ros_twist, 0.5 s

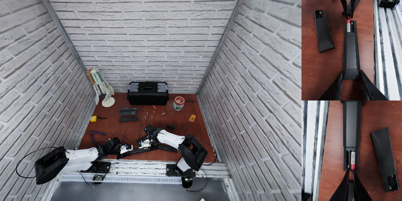R 145 -82 39, -10 27 -96, 97 23 -3, 9. L 109 80 14, 13 -70 -71, -98 -19 0, 40. Camera -112 -102 932, 63 2 -77, 3 -100 -1

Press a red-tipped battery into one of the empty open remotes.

right_twist: {linear: {x: -0.001, y: 0.006, z: -0.028}, angular: {x: 0.00, y: 0.00, z: 0.00}}
right_gripper: {position: 0.004}
left_twist: {linear: {x: 0.000, y: 0.000, z: 0.000}, angular: {x: 0.00, y: 0.00, z: 0.00}}
left_gripper: {position: 0.030}
